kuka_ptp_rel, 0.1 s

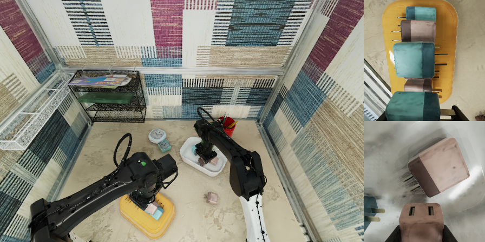R joints 21 131 115 -73 0 80, 418 -152 55, -1 0 -100, -87 -50 0, 41. L joints -53 94 90 -89 -9 -108, 188 102 179, 7 13 -99, 82 -57 -1, 60. Camera -44 -18 840, 69 -2 -73, -2 -100 1

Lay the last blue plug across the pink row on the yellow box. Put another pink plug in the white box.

R: PTP_REL {A1 -0.01, A2 0.06, A3 -0.74, A4 0.89, A5 0.00, A6 0.00}
R: GRIP(0.0)
L: PTP_REL {A1 -0.04, A2 -0.01, A3 -1.46, A4 1.20, A5 0.00, A6 -0.04}
L: GRIP(19.5)
